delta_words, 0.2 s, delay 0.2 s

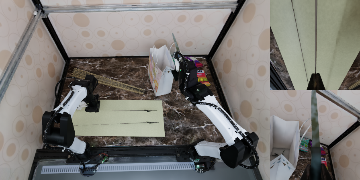R 240 631 558, 13 29 95, 89 -46 2, 17. L -224 873 411, 14 99 -5, -1 5 100, 1. Camera 985, 0 85 53, 100 0 0

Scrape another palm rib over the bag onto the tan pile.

R right 0 tipaway 0 close 17 L up 2 away 1 tipaway 1 close 1
